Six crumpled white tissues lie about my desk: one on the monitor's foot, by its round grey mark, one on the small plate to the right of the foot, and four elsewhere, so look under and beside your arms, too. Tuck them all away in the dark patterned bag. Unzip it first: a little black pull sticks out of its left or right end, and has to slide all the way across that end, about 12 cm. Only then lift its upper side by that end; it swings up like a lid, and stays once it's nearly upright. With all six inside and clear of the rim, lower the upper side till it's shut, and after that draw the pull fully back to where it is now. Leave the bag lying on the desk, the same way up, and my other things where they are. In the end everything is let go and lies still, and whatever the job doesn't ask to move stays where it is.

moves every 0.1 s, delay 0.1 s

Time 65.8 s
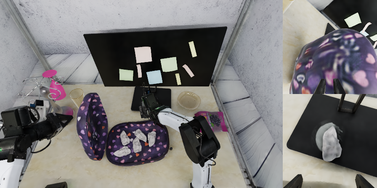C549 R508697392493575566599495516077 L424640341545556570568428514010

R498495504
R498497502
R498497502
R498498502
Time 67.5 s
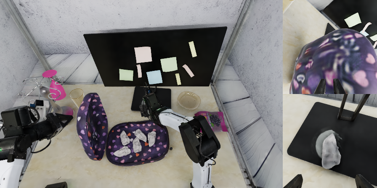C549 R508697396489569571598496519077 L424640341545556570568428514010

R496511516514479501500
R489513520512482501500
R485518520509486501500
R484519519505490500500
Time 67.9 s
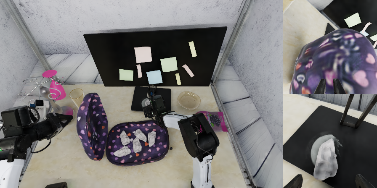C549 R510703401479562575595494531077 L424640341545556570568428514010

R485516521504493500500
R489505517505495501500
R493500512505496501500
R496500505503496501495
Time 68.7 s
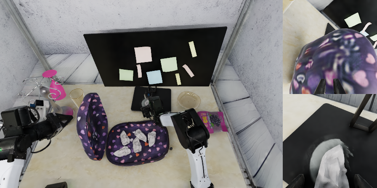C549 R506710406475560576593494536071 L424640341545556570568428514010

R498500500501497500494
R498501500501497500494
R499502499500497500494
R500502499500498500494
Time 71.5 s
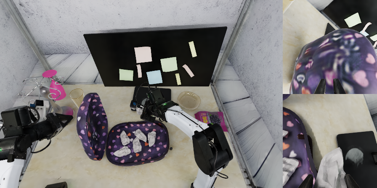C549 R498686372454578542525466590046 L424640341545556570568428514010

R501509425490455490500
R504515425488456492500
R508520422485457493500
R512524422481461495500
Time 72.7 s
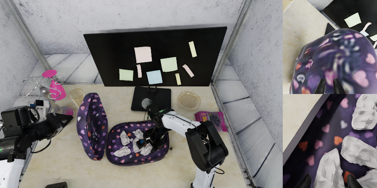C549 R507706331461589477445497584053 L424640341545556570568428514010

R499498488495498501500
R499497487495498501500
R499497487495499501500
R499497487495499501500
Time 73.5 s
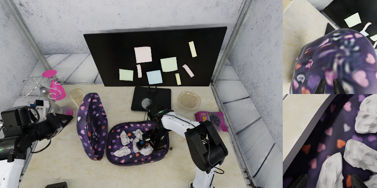C549 R506706329460588474444499583064 L424640341545556570568428514010

R500498498
hold
hold
R500499502
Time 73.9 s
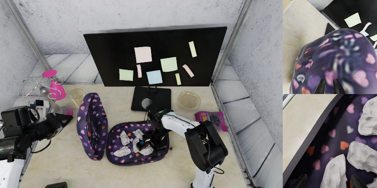C549 R507705328460587472444501583064 L424640341545556570568428514010

R500499502
R499499502
R500499502
R500499502
R500499502
R500499502
R500499502
R501491503
R503484504
R502474511501505503500
R502468515501509505500
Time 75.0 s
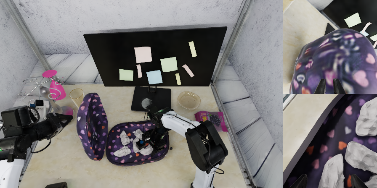C549 R506703329460587472443500582064 L424640341545556570568428514010

R500458518501518511495
R496452519501526516495
R493446514499532521494
R490444512498536524494
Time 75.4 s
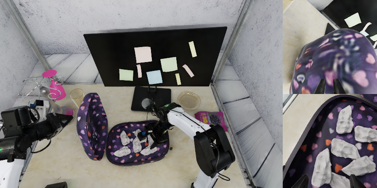C549 R506691335447583483457491590060 L424640341545556570568428514010

R490445509496537526494 L505498500
R489445512495537527494 L510496501
R489442515494537529494 L519493501
R490440518494537530494 L524488503
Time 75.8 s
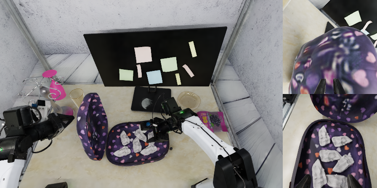C549 R504677335430571502488485598053 L426640340545556569568428514010

R492442519494535530494 L533484505502496499500
R494444519495533529494 L537480507502494499500
R494451519496528526494 L542481509503492499500
R496457519497525522494 L541483513503490499500
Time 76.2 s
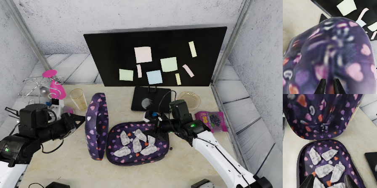C549 R501659338417549527527493596043 L441638338550558565570429509010

R497467518499520517494 L542488516502488498500
R499475516500517514494 L542492518502488498500
R501483514501513510494 L543494517503488498500
R501488512502509507494 L544497516503489498500
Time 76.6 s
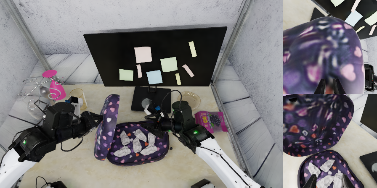C549 R500650340416539539543501590035 L459638339549560564572431510010

R501490510503507505494 L543497514505489497500
R501492509503505503494 L545499514505490496500
R510502508504504503494 L545505513504491496500
R520512508504503503494 L546508513504492495500
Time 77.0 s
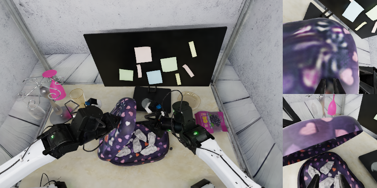C549 R500649341417537541546503589027 L476642340546560565573433511010

R530525507504500503494 L545510512504493495500
R535529505505495502494 L544512511504494495500
R530529502506491502494 L518501510504494496529
R525527499507488502494 L492491508504495496529
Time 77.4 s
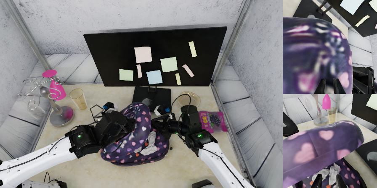C549 R509658344418538544550507587020 L489649341545560566573432512010

R519530498507487502494 L462478506504495496516
R519533497507487502495 L443475504503496497500
R517535497507487502500 L434475500502498499500
R517536497507488502500 L435482496
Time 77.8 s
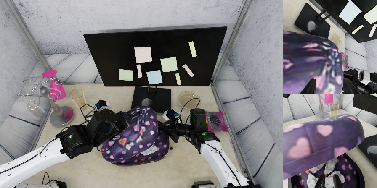C549 R519670344415536538543507590011 L481642343545554571567427513039

R515540496506488502500 L439491494498502505500
R515543495505488502500 L441497493497504506500
R511540494505488502500 L452501492496505506500
R509536494505489502500 L462500490496506505500
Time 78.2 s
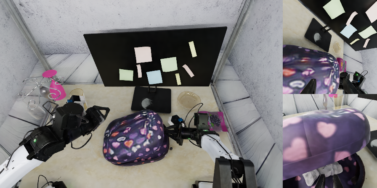C549 R525684345412536530535507594011 L458634344542552574565426515039

R505526495507491502500 L482502490497507504500
R504519497507493502500 L495502492497507503500
R502510500507495502500 L502501494499506502500
R502505501505496503500 L502498496500503501500
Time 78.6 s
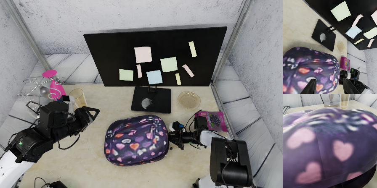C549 R527694343410536524527505596011 L451635342543556571568428515039

R508501501504498502500 L500497498
R514500501 L499497499
R519499500 L499497499
R520499499 L500497499
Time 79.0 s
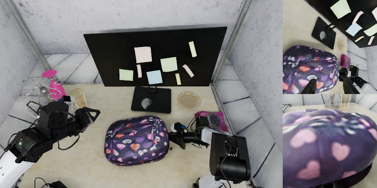C549 R530695344409534524526500597011 L451635342544556570569429514039

R519499496499498503500 L500498500
R518498494498498503500
R517497491497498501500
R516496489497499498500
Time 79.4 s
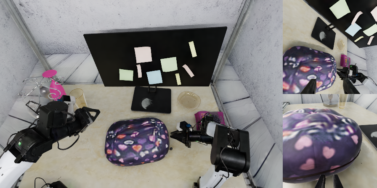C549 R537695346409535525526499597011 L451635342544556570569429514039

R519496484496497490522
R524497480495496483522
R519493473494491475513
R512489466493488469500
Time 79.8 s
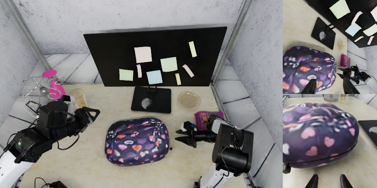C549 R543694344413544523524497597032 L451635342544556570569429514039

R504489461491486468500
R501492460489486468500
R498497463488488472500
R497499467488491476500
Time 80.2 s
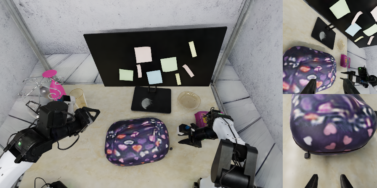C549 R544689336429569512508490599032 L451635342544556570569429514039

R497500474489494482500
R497500481491497487500
R500500488493500492500
R501500491494501495500
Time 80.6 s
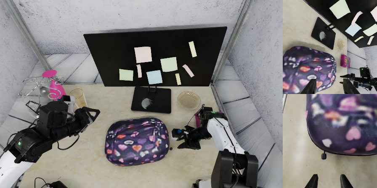C549 R541689330441581502497496600032 L451635342544556570569429514039

R503499494496502497500
R502499495497501498500
R501498495497501499500
R501498495497501499500
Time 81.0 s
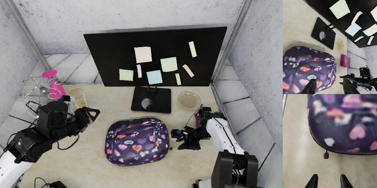C549 R542689329443582500498498600032 L451635342544556570569429514039

R500498496
R500498498
hold
hold
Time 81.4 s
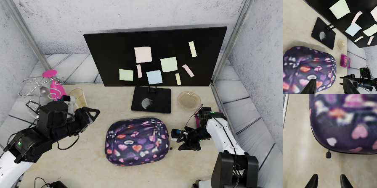C549 R542689328444583499498500600032 L451635342544556570569429514039

hold
hold
R495508500
R490516500
R487522500
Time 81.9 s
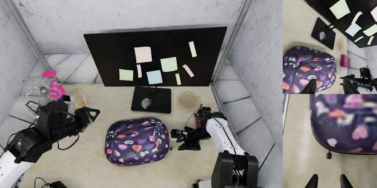C549 R541689328444583499498500600032 L451635342544556570569429514039

R486525500
R487524503
R487523504502502501500
R491517505502503501495
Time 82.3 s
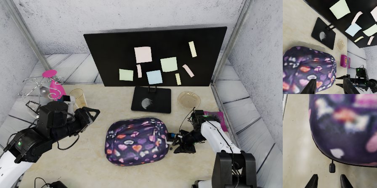C549 R537695326445583497497502600032 L451635342544556570569429514039

R495511505502502501495
R498506505502502501494
R498505502501501501494
R498505500500501501494
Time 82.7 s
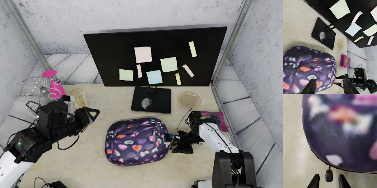C549 R535698328445583499498500600026 L451635342544556570569429514039

R498505499500500501494
R499504499500500501494
R499502500500500501494
R499501500500500501494
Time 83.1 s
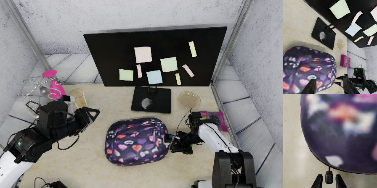C549 R535699327445583499499500600018 L451635342544556570569429514039

R499500500500500501494
R499500499500500501495
R499500499500500501495
R499500500500500501495
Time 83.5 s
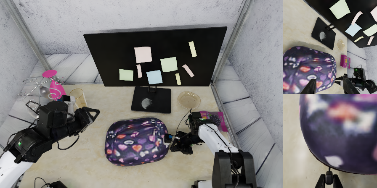C549 R535699328445583499499500600010 L451635342544556570569429514039

R499500500500500501495
R499499509500500501495
R499499518500500501507
R500499528
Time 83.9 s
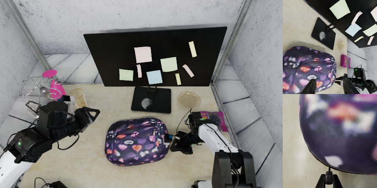C549 R535699328445583500499500600009 L451635342544556570569429514039

R500499534
R500499534
R499498533
R499498533
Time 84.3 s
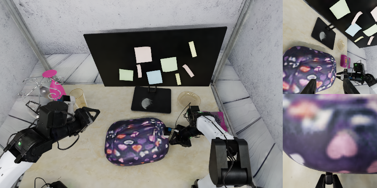C549 R535699338445583500499500600010 L451635342544556570569429514039

R499498534
R499498534
R499498534
R499498533
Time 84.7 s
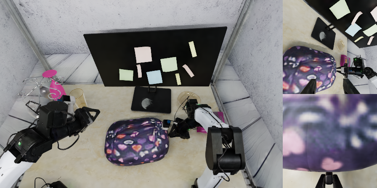C549 R535699348445583500499500600010 L451635342544556570569429514039

R499498532
R499498528
R499498524
R499499521
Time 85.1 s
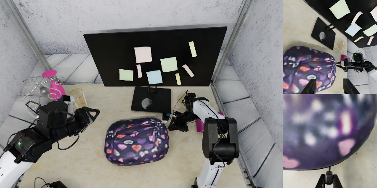C549 R536699357445583500499499600010 L451635342544556570569429514039

R499499520
R499499517
R499499513
R500498506500501500526
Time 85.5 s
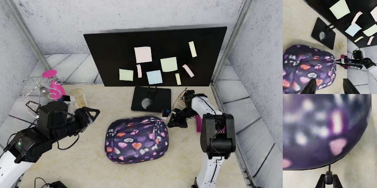C549 R535699361444583499498500600010 L451635342544556570569429514039

R500498503500501500526
R501498503500501500521
R502498503500500500507
R507491503500500500514
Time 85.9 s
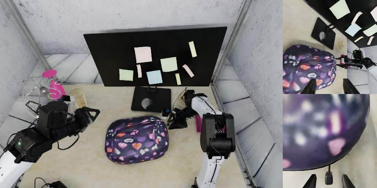C549 R535699362444583499499500600038 L451635342544556570569429514039

R512484503500500499511
R517475503500500499506
R522470503
R522471500
